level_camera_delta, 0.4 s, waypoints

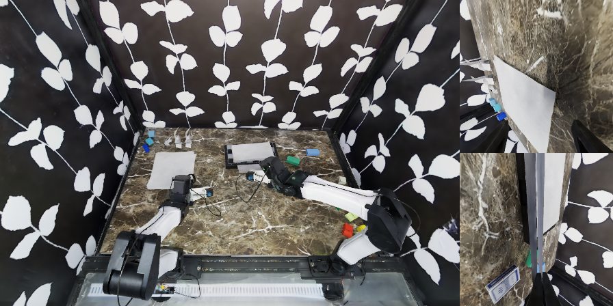R 195 737 489, 3 64 77, -5 -77 64, 1. L -178 820 442, -6 68 73, 3 73 -68, 66. Camera 885, 1 79 62, 100 -2 0

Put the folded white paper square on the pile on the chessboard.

R490470570508502501499 L496498512518506499501
